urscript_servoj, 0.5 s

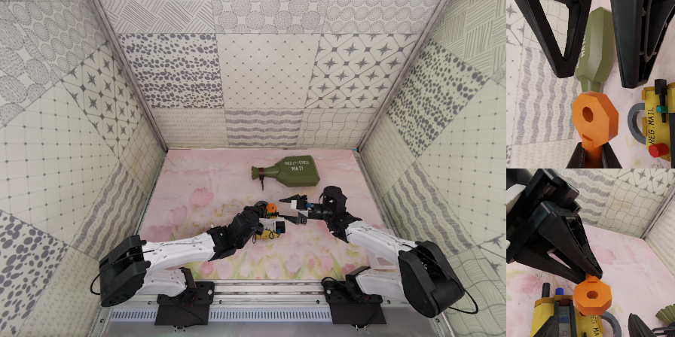R joints 24 72 30 24 -54 -35, 242 -50 193, 19 96 -18, 93 -12 33, 55. L joints -61 71 35 12 -28 63, 249 19 184, 79 -49 -37, -45 -6 -89, 14. Camera -128 62 882, 63 0 -77, 0 -100 0
servoj([0.4187, 1.2595, 0.5171, 0.4241, -0.9446, -0.6177]) # right
rq_move(104) # right
servoj([-1.0661, 1.2337, 0.6149, 0.2122, -0.4884, 1.1003]) # left
rq_move(216) # left

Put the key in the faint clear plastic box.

servoj([0.5059, 1.3425, 0.5254, 0.5542, -0.8569, -0.5502]) # right
rq_move(105) # right
rq_move(255) # left
